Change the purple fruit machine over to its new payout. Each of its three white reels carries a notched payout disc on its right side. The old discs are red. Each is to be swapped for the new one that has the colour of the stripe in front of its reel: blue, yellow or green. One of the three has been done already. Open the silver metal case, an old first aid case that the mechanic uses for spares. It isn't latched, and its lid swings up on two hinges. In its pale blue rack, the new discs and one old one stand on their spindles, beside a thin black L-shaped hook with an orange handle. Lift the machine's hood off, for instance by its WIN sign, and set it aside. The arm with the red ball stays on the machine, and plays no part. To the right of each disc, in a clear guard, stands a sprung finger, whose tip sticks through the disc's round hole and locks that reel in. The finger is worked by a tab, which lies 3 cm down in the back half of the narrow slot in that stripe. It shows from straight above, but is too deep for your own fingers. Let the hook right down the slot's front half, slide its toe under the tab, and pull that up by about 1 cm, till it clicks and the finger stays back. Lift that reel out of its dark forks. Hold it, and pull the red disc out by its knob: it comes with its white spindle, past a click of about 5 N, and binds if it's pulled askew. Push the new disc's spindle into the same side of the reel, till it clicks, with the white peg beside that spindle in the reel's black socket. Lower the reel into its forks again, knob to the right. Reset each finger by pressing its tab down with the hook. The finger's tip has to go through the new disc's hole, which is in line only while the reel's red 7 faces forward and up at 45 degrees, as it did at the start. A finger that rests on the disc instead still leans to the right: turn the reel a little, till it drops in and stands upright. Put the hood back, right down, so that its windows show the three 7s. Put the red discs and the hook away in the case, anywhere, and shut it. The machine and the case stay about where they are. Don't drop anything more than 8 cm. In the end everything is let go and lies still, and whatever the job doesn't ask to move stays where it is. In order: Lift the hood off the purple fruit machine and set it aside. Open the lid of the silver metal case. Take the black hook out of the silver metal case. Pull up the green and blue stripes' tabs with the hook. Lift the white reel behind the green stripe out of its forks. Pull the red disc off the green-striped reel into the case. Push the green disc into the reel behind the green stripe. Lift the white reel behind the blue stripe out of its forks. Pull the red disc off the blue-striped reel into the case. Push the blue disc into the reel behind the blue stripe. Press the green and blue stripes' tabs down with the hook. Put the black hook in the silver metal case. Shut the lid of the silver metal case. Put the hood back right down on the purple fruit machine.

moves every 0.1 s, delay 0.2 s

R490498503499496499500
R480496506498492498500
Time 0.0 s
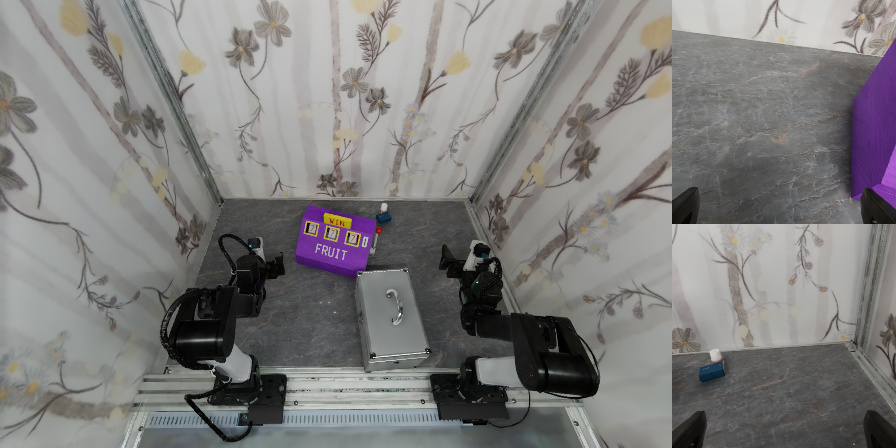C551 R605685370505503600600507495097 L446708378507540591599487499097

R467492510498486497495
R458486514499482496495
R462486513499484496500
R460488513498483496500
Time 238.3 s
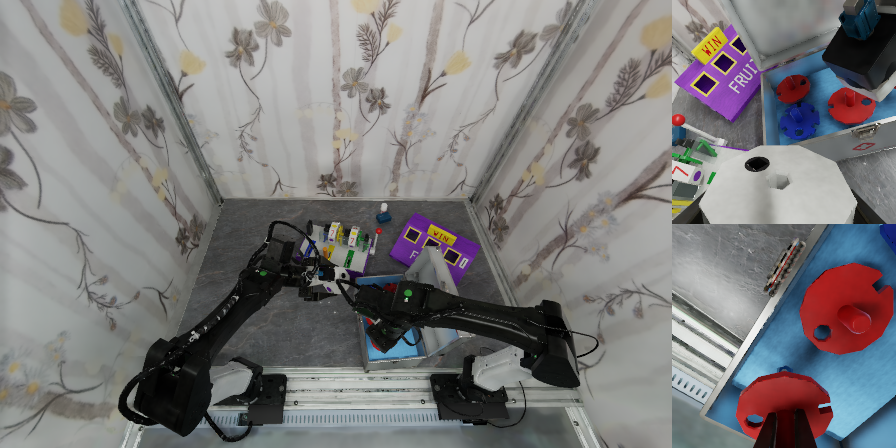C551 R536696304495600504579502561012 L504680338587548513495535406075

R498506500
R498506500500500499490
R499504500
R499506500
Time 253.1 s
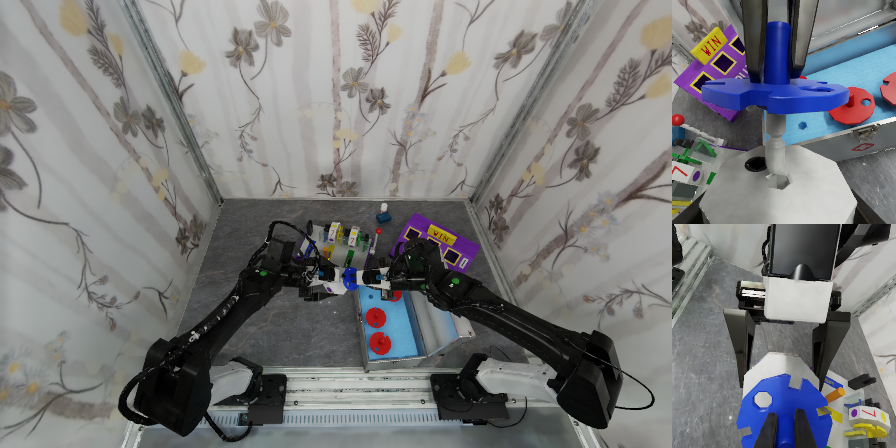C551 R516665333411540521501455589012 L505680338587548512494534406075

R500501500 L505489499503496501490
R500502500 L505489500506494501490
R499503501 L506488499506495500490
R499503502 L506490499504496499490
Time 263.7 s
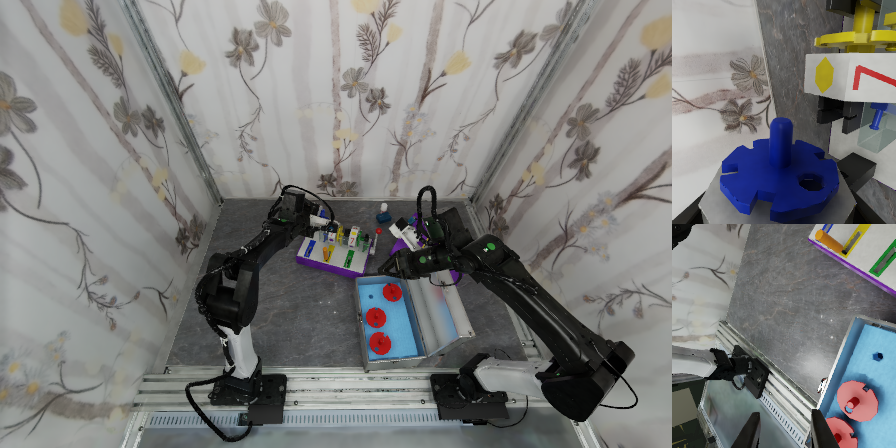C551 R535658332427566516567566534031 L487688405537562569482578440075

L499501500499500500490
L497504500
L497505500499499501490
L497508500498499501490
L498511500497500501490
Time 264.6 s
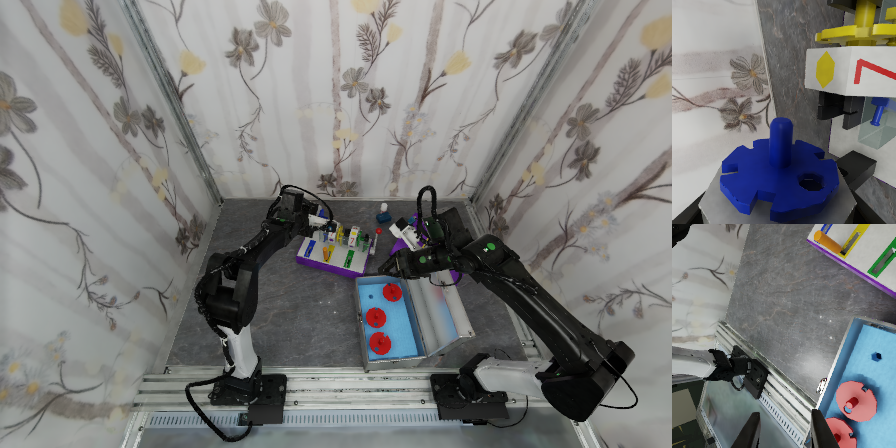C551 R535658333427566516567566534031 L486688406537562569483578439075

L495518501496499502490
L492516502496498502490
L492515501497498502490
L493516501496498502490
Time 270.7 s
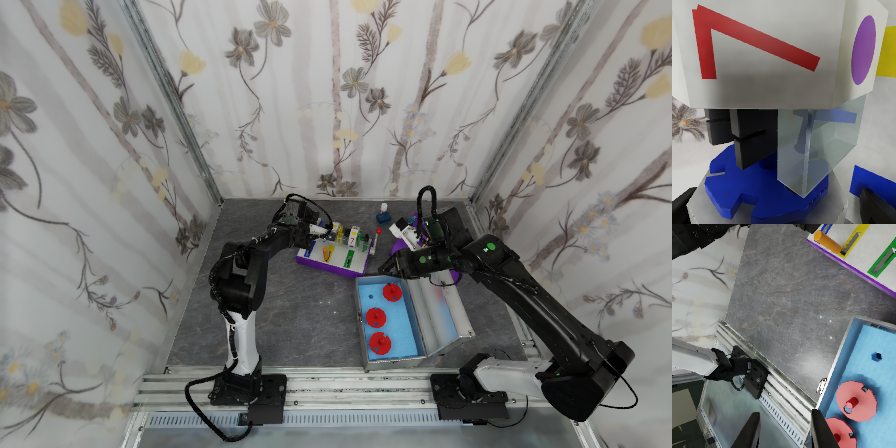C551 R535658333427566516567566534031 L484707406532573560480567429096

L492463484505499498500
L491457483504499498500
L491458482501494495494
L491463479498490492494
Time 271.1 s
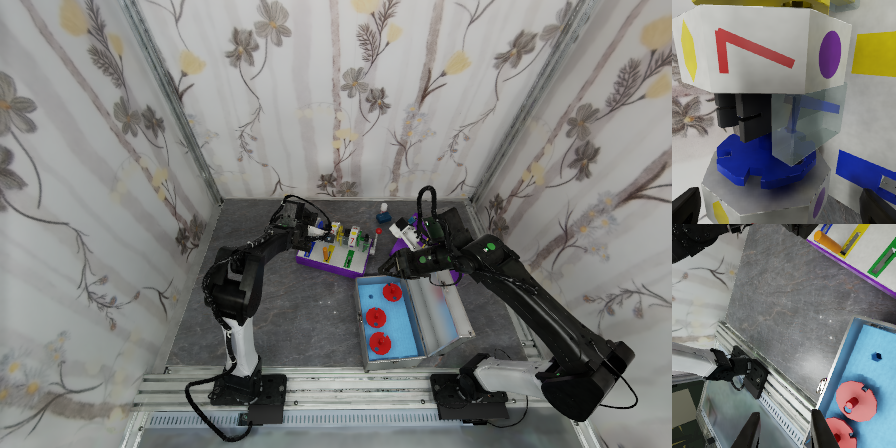C551 R535658333427566516567566534031 L483703402532572561480568430096

L493471478495485489489
L494478478493481487492
L496483478491479486489
L497485478491478485492
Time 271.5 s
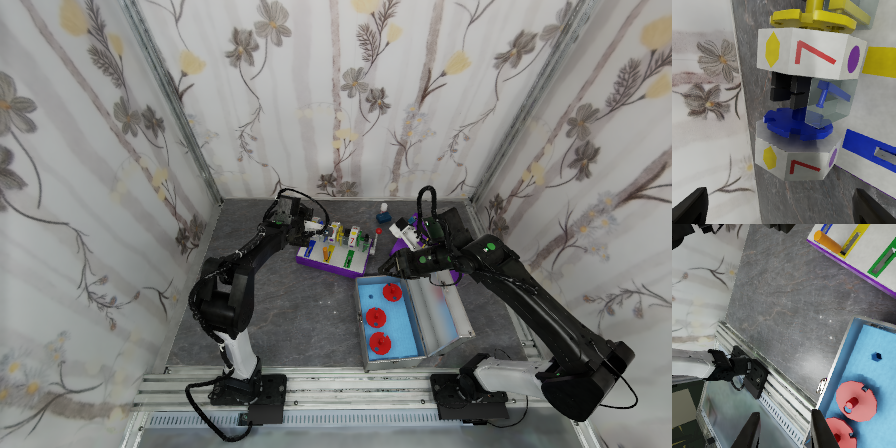C551 R535658333427566516567566534031 L481692398532571563491569428085

L500485477491478485489
L501484477492477485493
L501484477492476484491
L500485477492476484494
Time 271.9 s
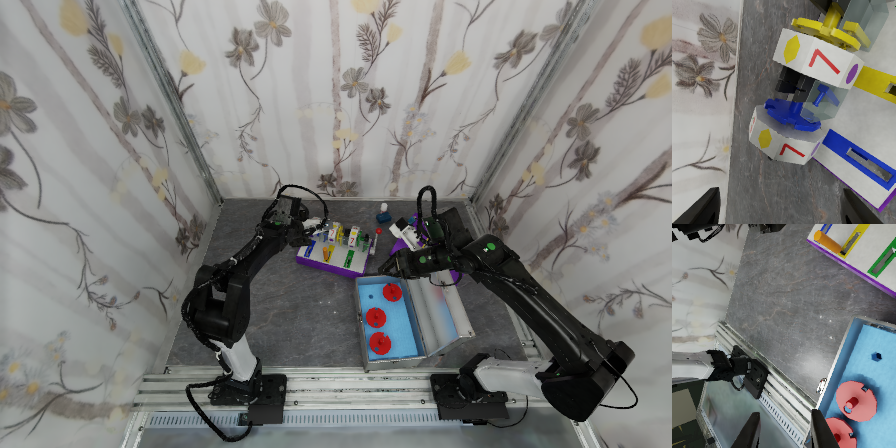C551 R535658333427566516567566534031 L481689393528573562515561422071

L500486477492476484491
L500487477492476485494
L501488476492476485493
L502489476493476485500
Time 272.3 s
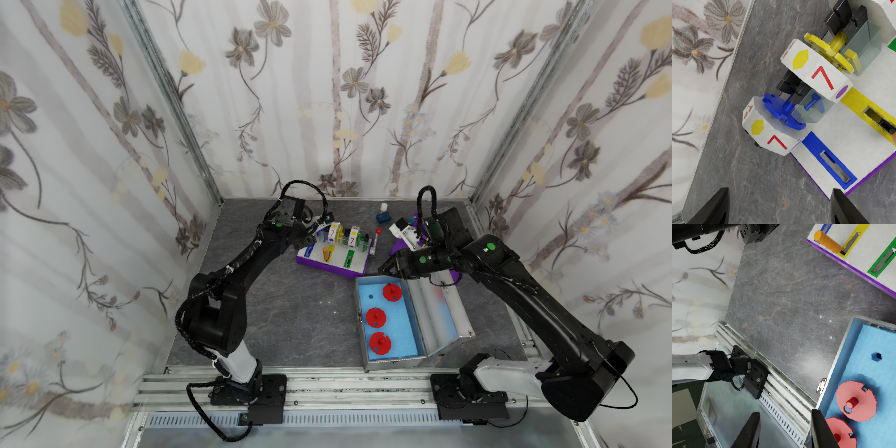C551 R535658333427566516567566534031 L482685387525575562543548424058

L503490476493476485494
L504491476493476485500
L506493476493476485495
L506495476493475485500
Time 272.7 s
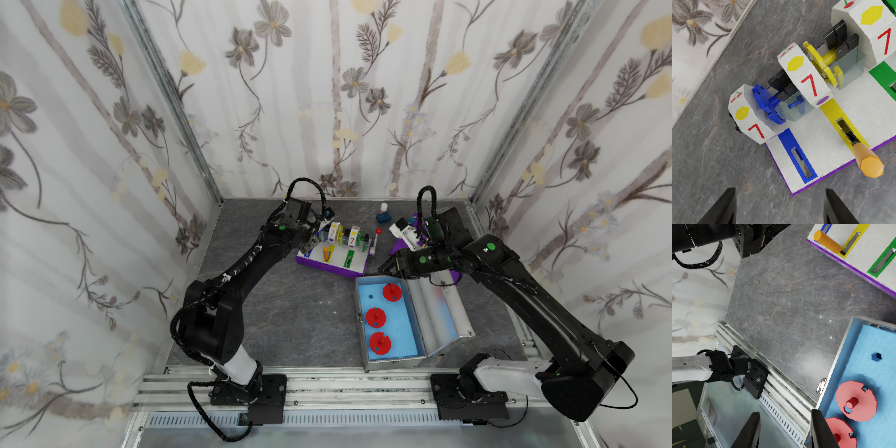C551 R535658333427566516567566534031 L485684382523577560562536430052

L507497475493475485500
L508499475493475485500
L508500476493475485500
L508501478493475485500
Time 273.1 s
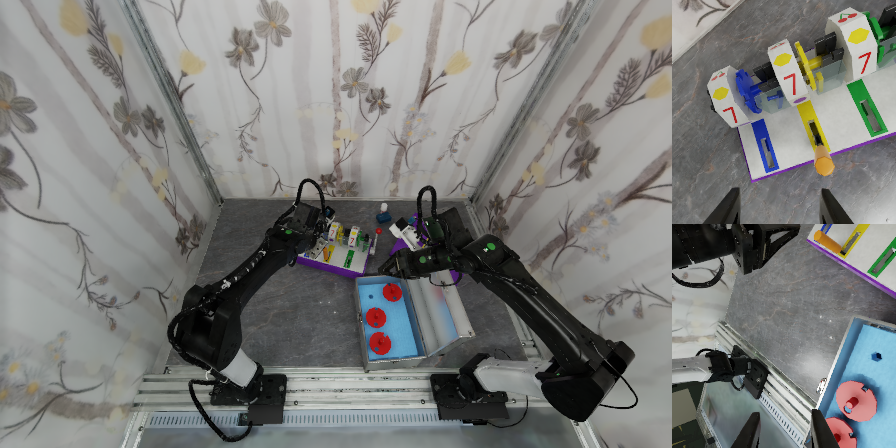C551 R535658333427566516567566534031 L490684374521579557581518445048

L503499485496481489500
L502501490497484491500
L501503494499486493500
L502504496499488494500
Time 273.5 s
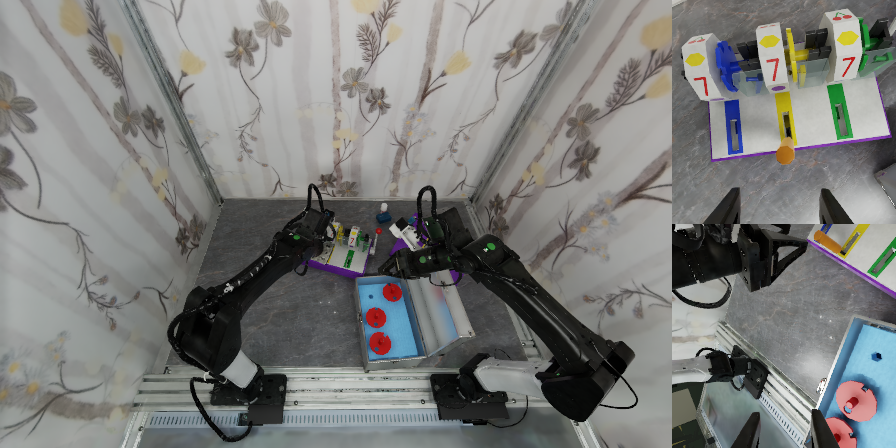C551 R535658333427566516567566534031 L493686370520581555591505458048

L501506499500492496500
L500505503501494498500
L500508505502496499500
L500509506502497500500
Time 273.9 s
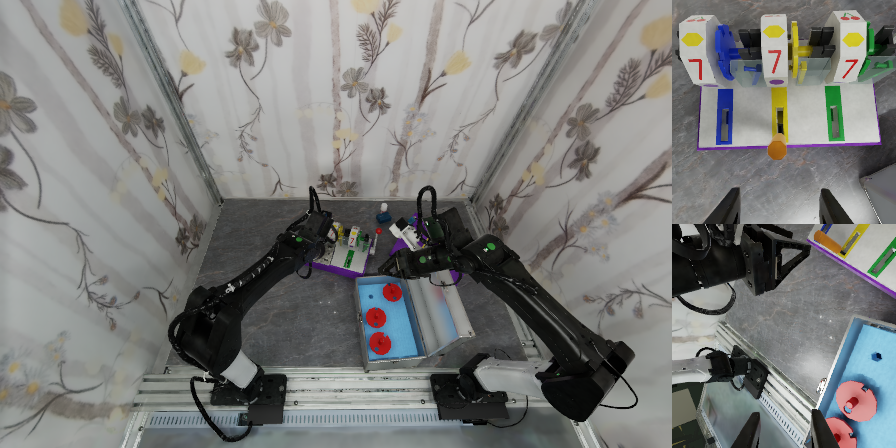C551 R535658333427566516567566534031 L495687369520582554595498468048

L500509507502498500500
L500506507503498501500
L499503505503499501500
L498501503503499501500
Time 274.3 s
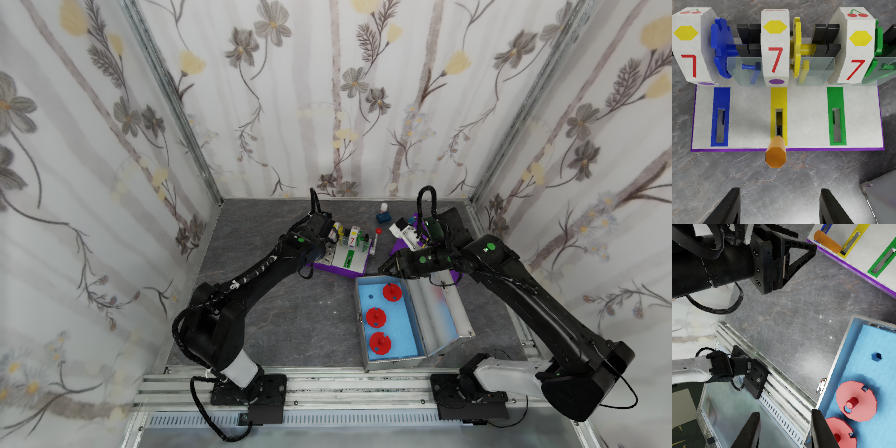C551 R535658333427566516567566534031 L495690370519582554595498469048

L498500502503499500500
L498500502
L498500502
L498498502
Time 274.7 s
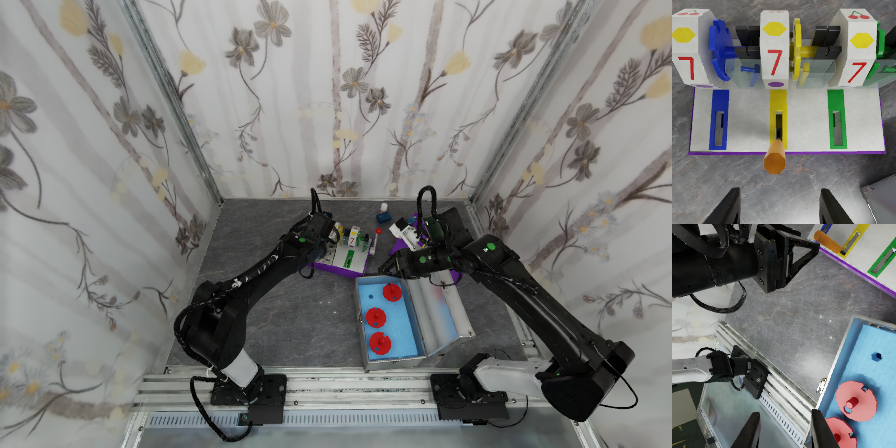C551 R535658333427566516567566534031 L495691370519582554595498469048

L498497502
L499497501
L499496500
L499496500
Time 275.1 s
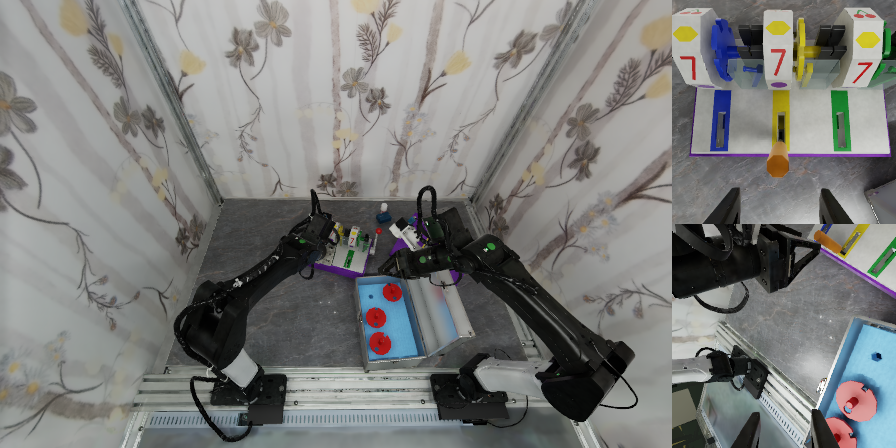C551 R535658333427566516567566534031 L495692371519581555595499470048

L500496499
L500496499
L500497499
hold
hold
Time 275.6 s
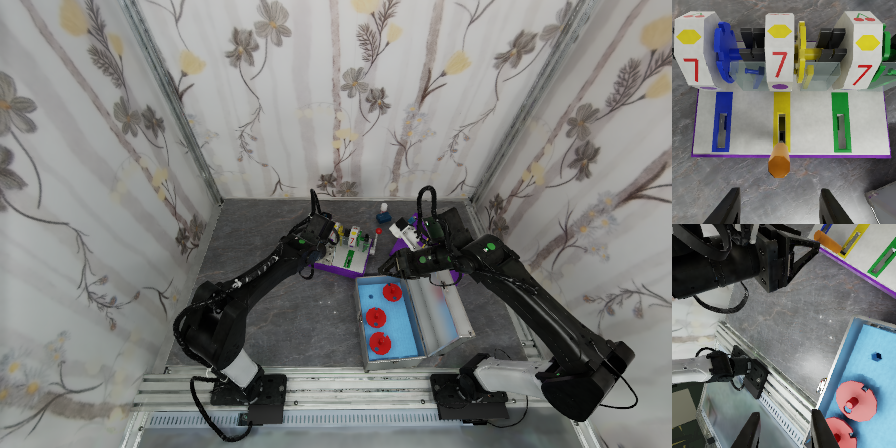C551 R535658333427566516567566534031 L495691371519581556595499470048

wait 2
L501506503
L502511507500500501500
L503515510500500502494
L503518511499500502494
L502518509
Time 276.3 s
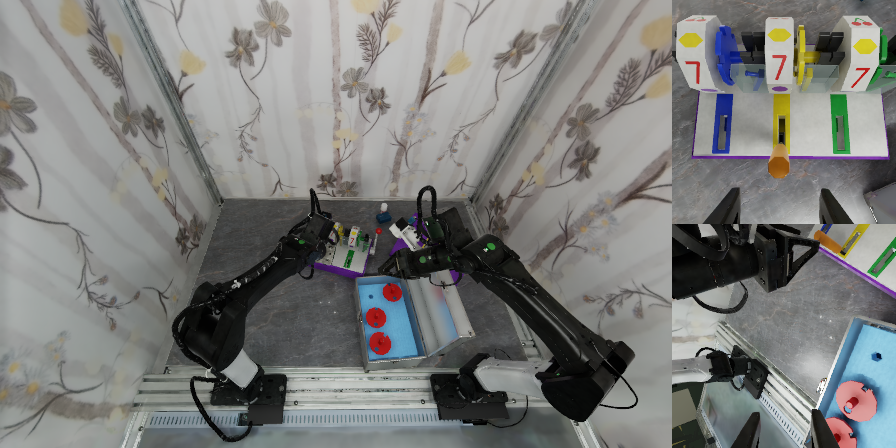C551 R535658333427566516567566534031 L495691372519580557595499470045

L502517508499500502495
L503515508499500501495
L503516509
L502518508
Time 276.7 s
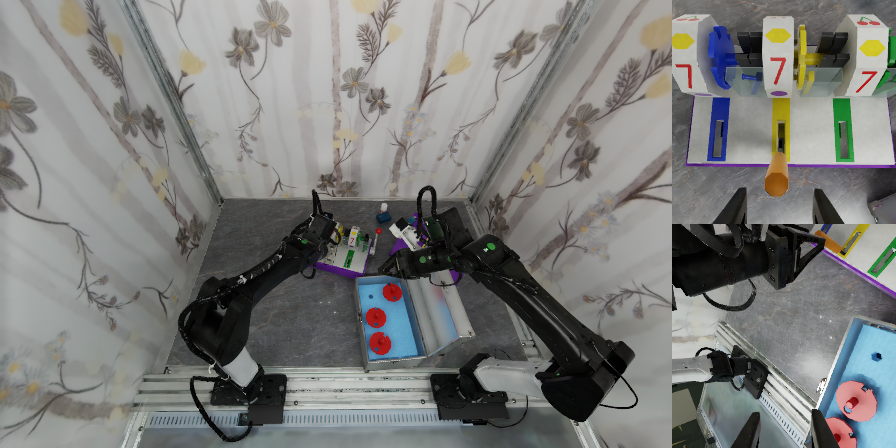C551 R535658333427566516567566534031 L496693373519580557595499470039

L502517508
L501516509
L501514507
L500513505
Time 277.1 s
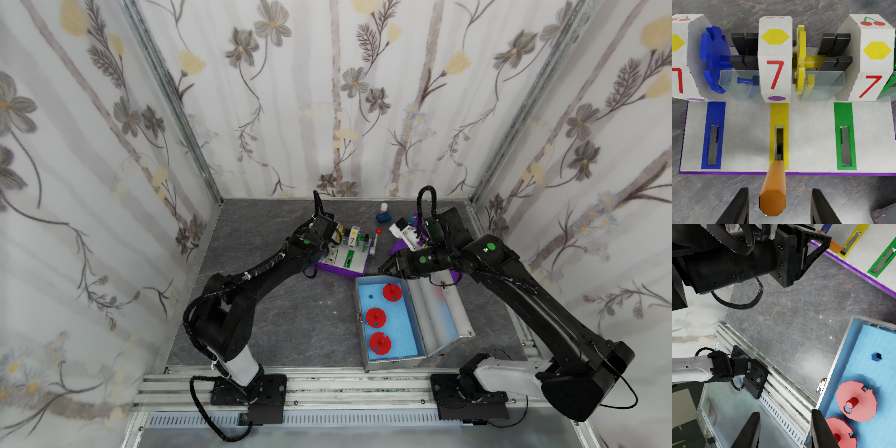C551 R535658333427566516567566534031 L497696375519580557595499470038

L499510504
L499510504
L498510503
L498511503
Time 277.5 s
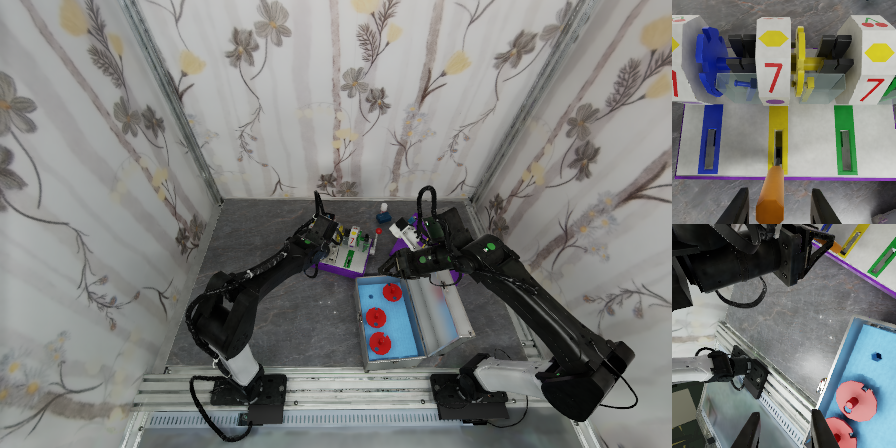C551 R535658333427566516567566534031 L497696375519580557595499470038

L498509503
L499506502
L500502501
hold
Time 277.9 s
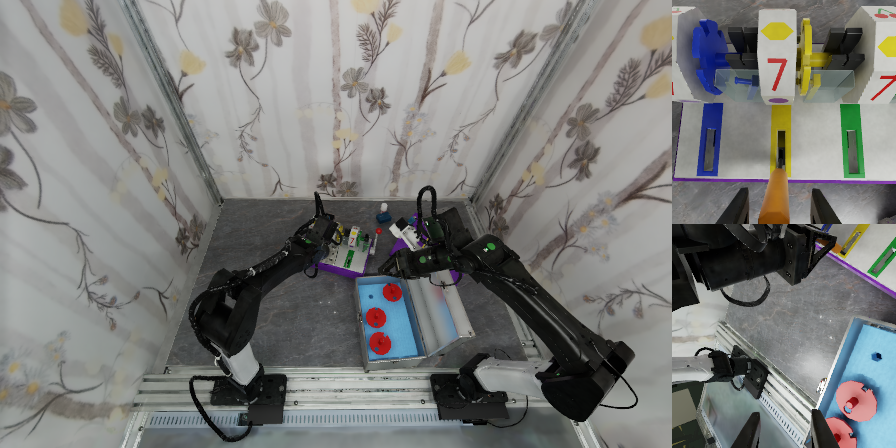C551 R535658333427566516567566534031 L497699376518581556596500470038

hold
hold
L501499500500501500462
L501499500500501500462
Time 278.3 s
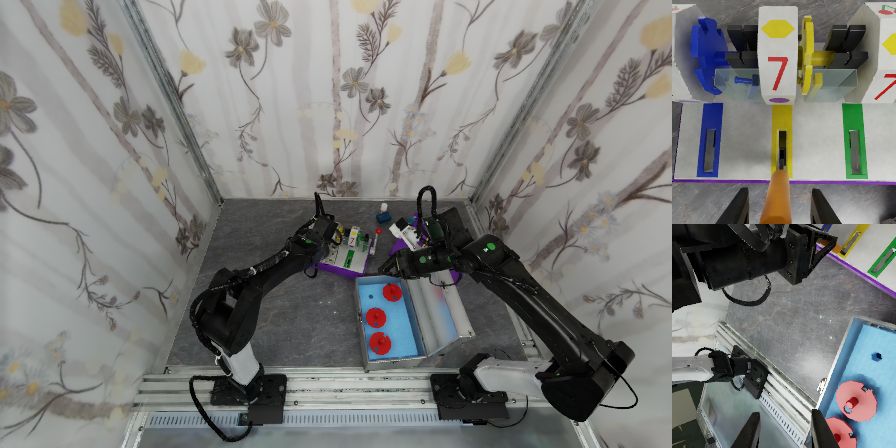C551 R535658333427566516567566534031 L497699376517581556595500470038

L501499500500500500485
L501499500500500500485
L501499500500500500485
hold
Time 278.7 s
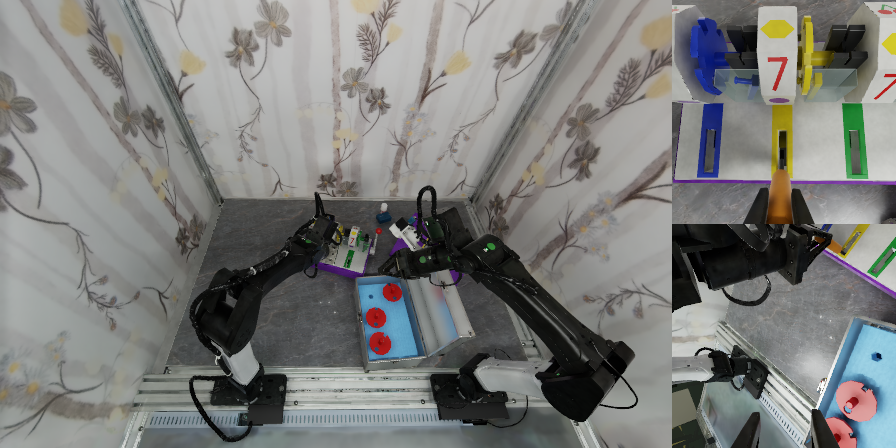C551 R535658333427566516567566534031 L497699376517581556595500470015

L501499501498500500490
L501498502496500501490
L501498503494500501490
L500498502493500501490
L498499500492499502490
L498500499492500502490
L498501497493500502490
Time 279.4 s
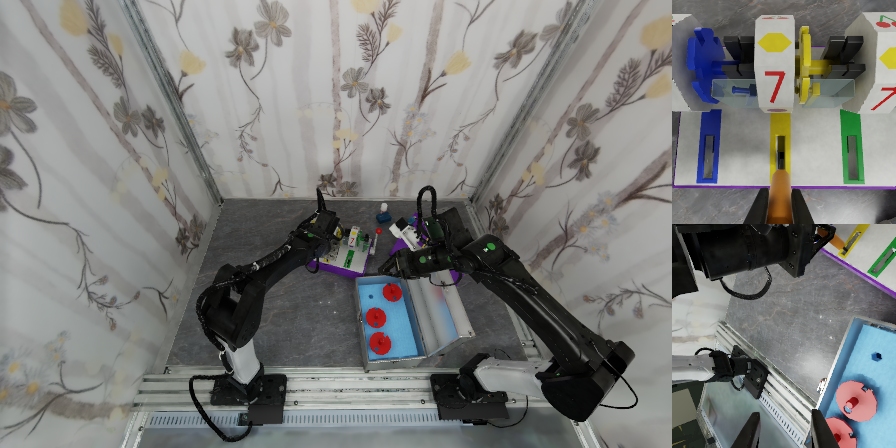C551 R535658333427566516567566534031 L498698379517584552595500470015

L497502496495500501490
L497502495496500501490
L498501496
L498500498
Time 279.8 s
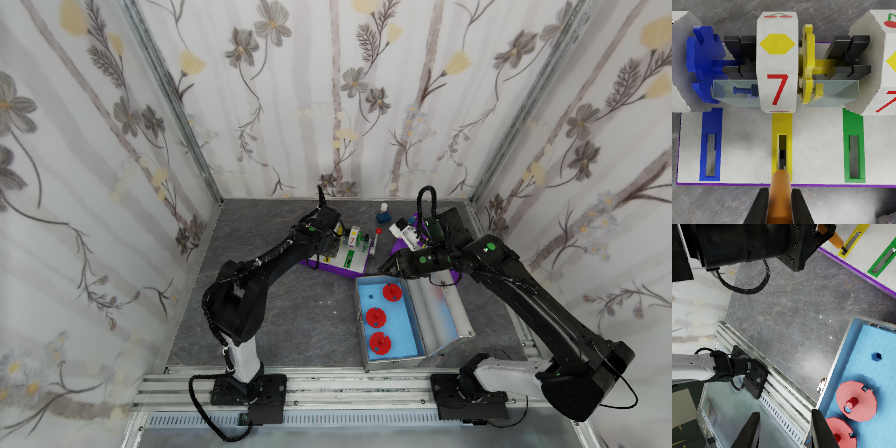C551 R535658333427566516567566534031 L498698379515586549595500470015

hold
hold
hold
hold
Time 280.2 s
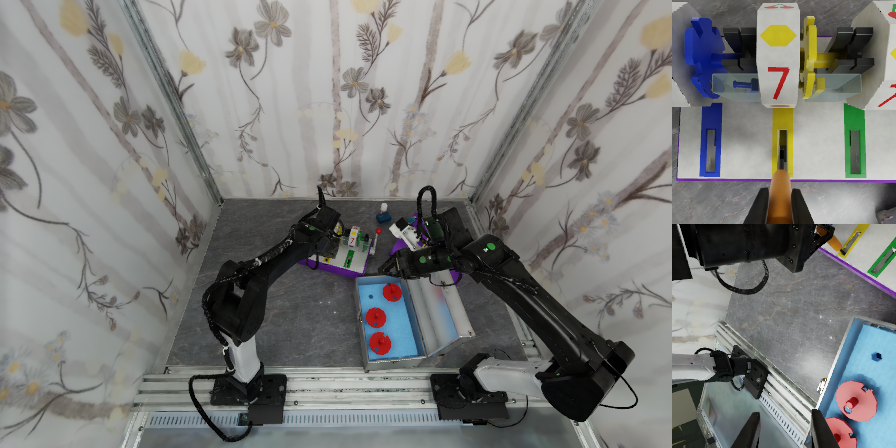C551 R535658333427566516567566534031 L497698378515587548595500470015

hold
L500496499501500499490
L499492498502500499490
L499488497503500498490
L498484496504500498490
L498478496505500497490
L497473495506499496490
L497467496508499496490
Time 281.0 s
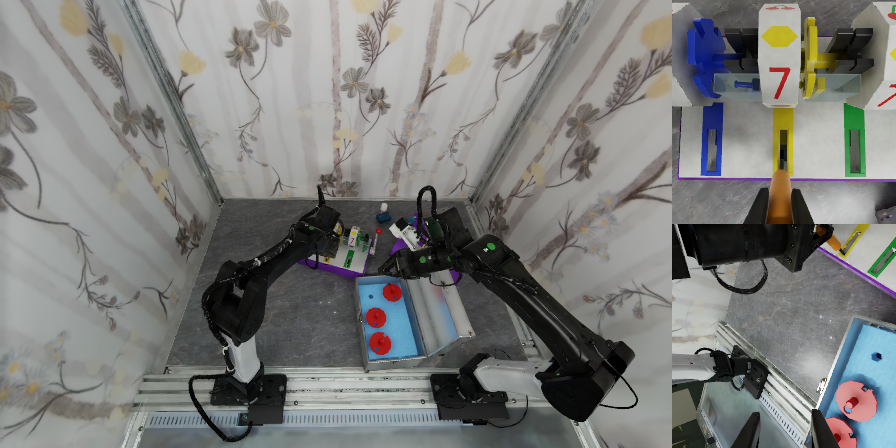C551 R535658333427566516567566534031 L497697378515586548595500470015

L497465497508499495490
L492464497508499495490
L488463498508499495490
L477470505506500497490
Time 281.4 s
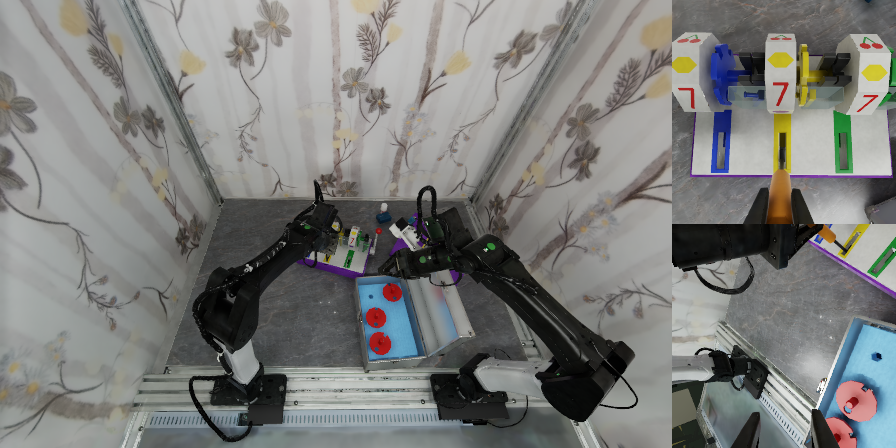C551 R535658333427566516567566534031 L497689378518583553595498470015

L472479511504501500490
L471487514
L480490510501503501490
L487494508500504501490
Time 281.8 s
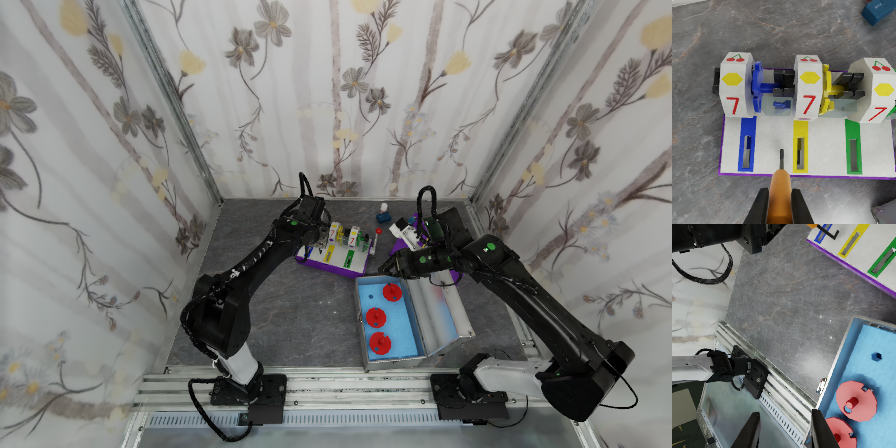C551 R535658333427566516567566534031 L487683382518581557596498473015

L491497506499504501490
L492500506499503501490
L492501505
L494500504
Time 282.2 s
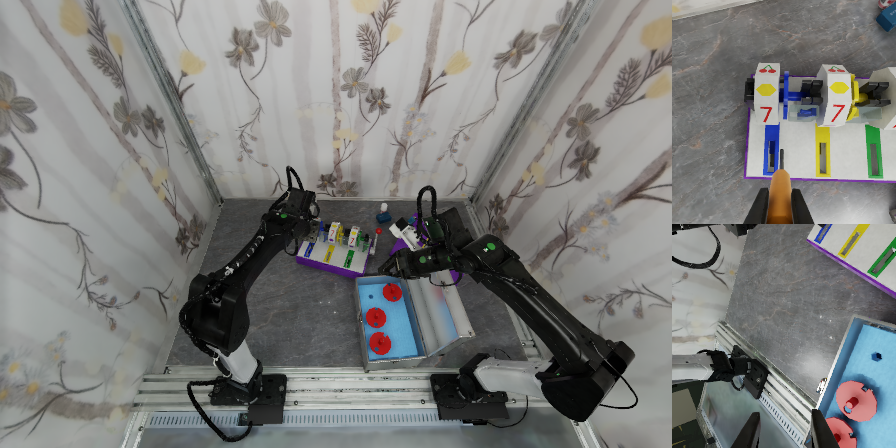C551 R535658333427566516567566534031 L483682384518581556596498472015

L497501504500502501490
L499503505
L501505505499502501490
L500505504
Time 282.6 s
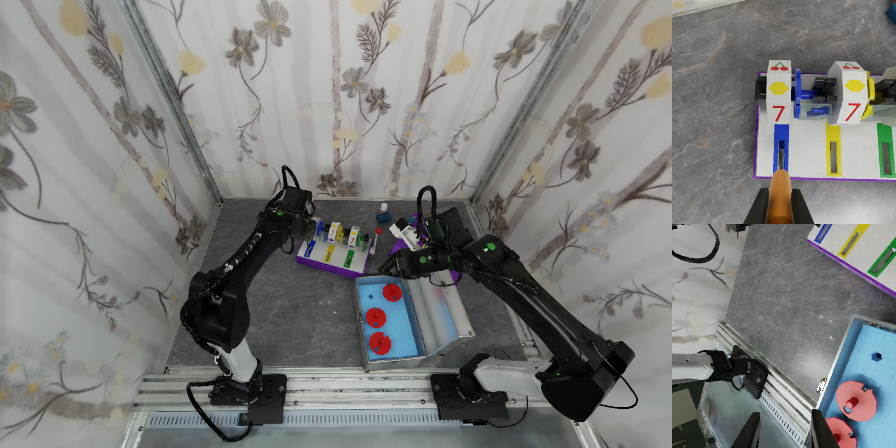C551 R535658333427566516567566534031 L480683385517582555596499471015

L500502503
L501499502
L502498501
L502498501
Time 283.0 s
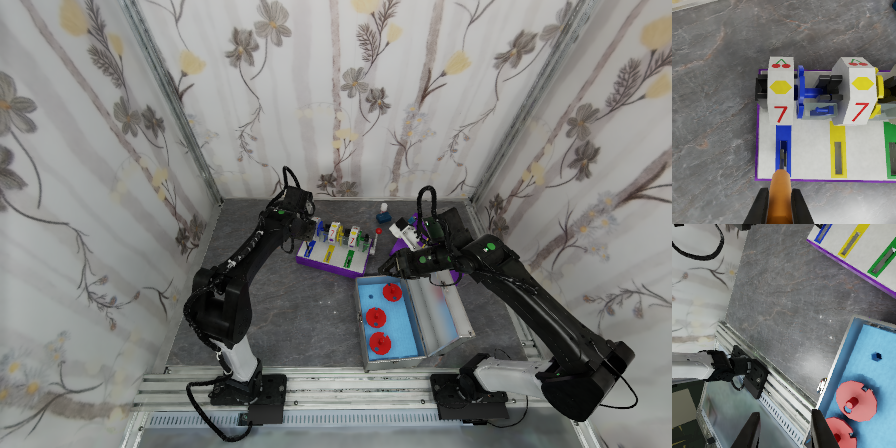C551 R535658333427566516567566534031 L480685386516583553596500471015

L502498501
L502498501
L502498501
L502498502
L501498502
L501498502
L501498501
L501498501
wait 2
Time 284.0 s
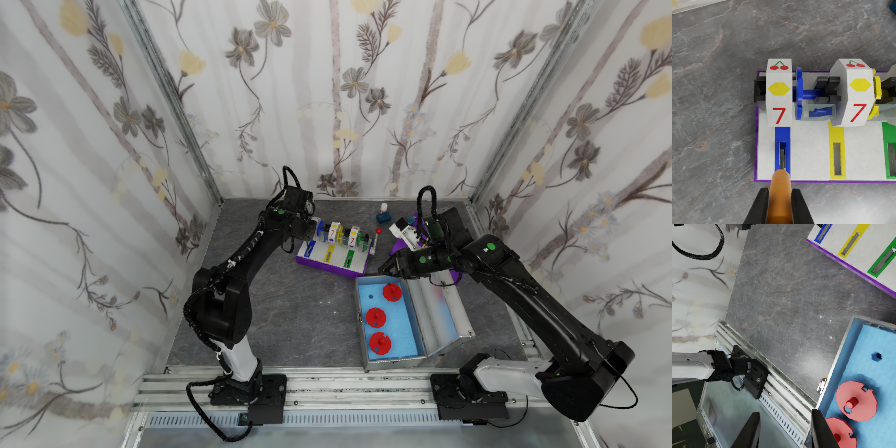C551 R535658333427566516567566534031 L480685387517583553595500470015

hold
L500502501499500500490
L500505502
L500506502498499500490
L500509503
L501511503497499501490
L500509503
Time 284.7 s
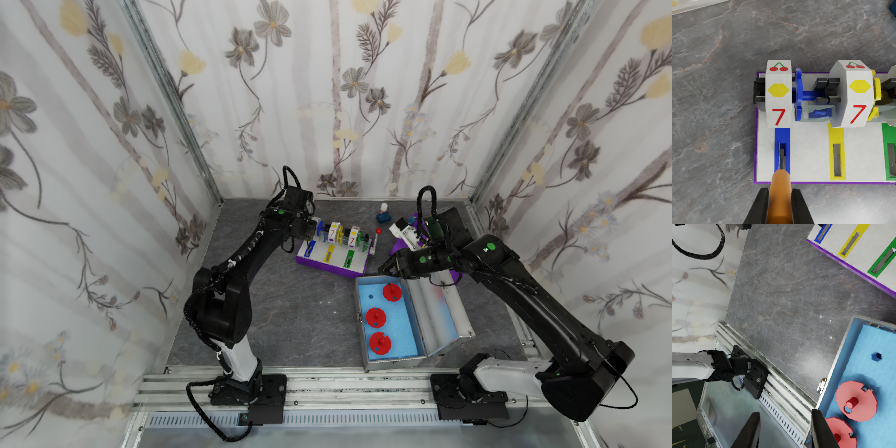C551 R535658333427566516567566534031 L480685387517583553595500470015

L500509503497499501490
L500509503
L500508503
L500510502497499501490
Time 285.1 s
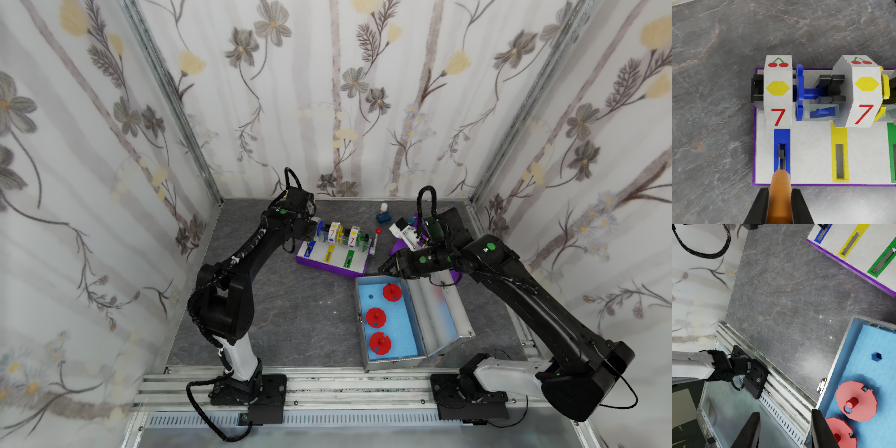C551 R535658333427566516567566534031 L480688388517584551595500470015

L500511503497499501490
L500510503497499501490
L500510502497499501490
L500510502497499501490
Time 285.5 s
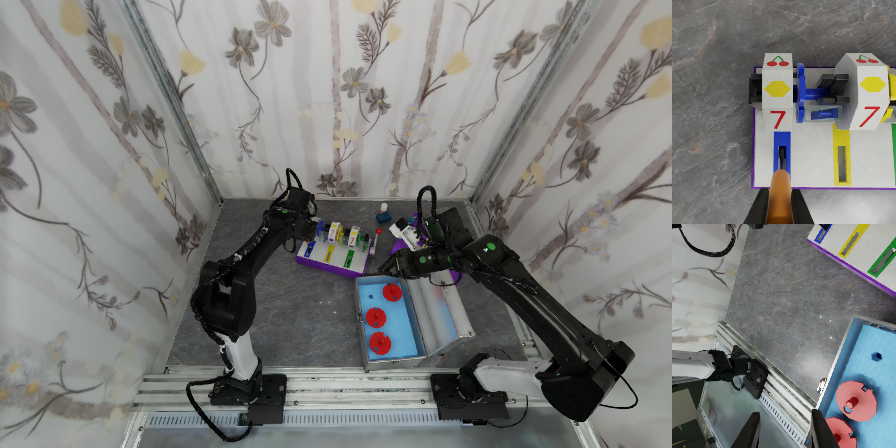C551 R535658333427566516567566534031 L481690389516585550595500470015

L500509501
L500510501497499501490
L500511501497500501490
L500510502497499501490
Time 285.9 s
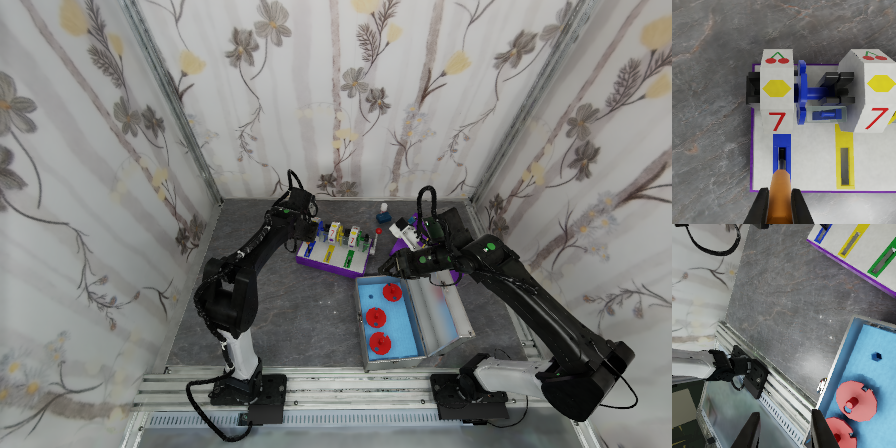C551 R535658333427566516567566534031 L481692389516586548595500470015

L500508501
L500507500
L499507499
L499507499
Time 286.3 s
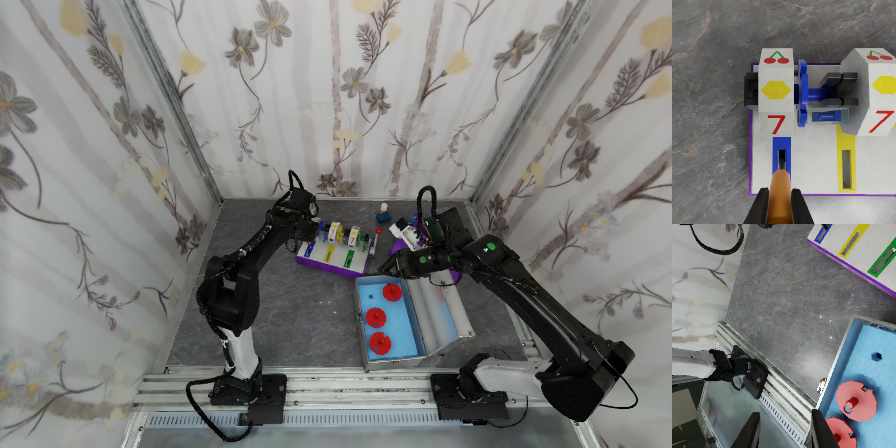C551 R535658333427566516567566534031 L481693390516586548595500470015

L499506499
L499506499
L499503499
hold
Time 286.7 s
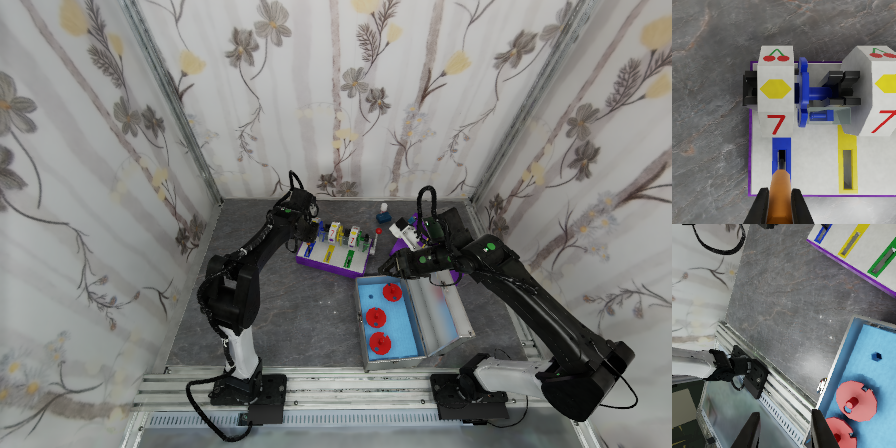C551 R535658333427566516567566534031 L481694390515587547595500470015

hold
hold
hold
hold
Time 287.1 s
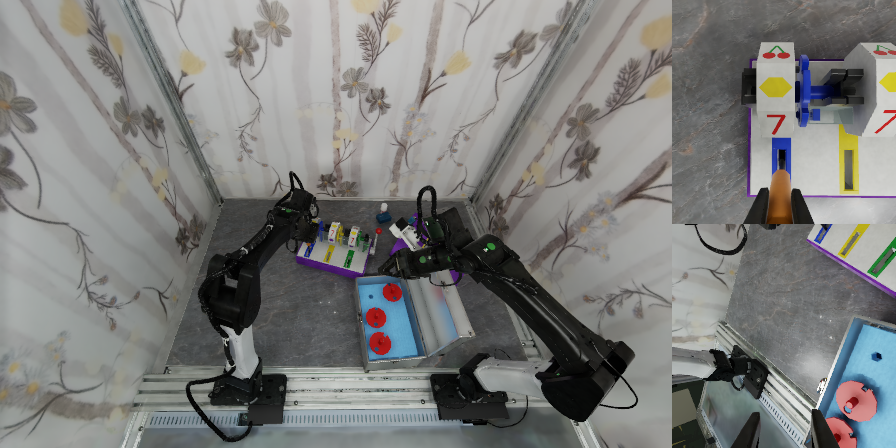C551 R535658333427566516567566534031 L481695390515587546595499470015

hold
hold
hold
L499489497503501499490
